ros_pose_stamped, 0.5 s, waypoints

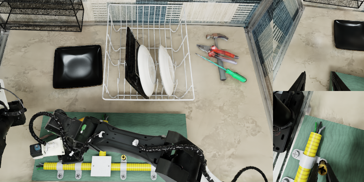R 149 220 79, -19 53 -83, 97 25 -6, 14. L 296 364 175, 74 12 -66, 17 -99 1, 43. Camera 14 -6 881, 42 -3 -91, -3 -100 2
right_pose: {position: {x: 0.1488, y: 0.2200, z: 0.0788}, orientation: {x: -0.591, y: -0.751, z: -0.155, w: 0.251}}
right_gripper: {position: 0.0144}
left_pose: {position: {x: 0.2963, y: 0.3642, z: 0.1751}, orientation: {x: -0.906, y: -0.080, z: -0.414, w: 0.032}}
left_gripper: {position: 0.0434}

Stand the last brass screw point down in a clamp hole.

right_pose: {position: {x: 0.1495, y: 0.2164, z: 0.0754}, orientation: {x: -0.597, y: -0.749, z: -0.149, w: 0.245}}
right_gripper: {position: 0.0294}
left_pose: {position: {x: 0.2963, y: 0.3642, z: 0.1750}, orientation: {x: -0.906, y: -0.081, z: -0.414, w: 0.033}}
left_gripper: {position: 0.0443}
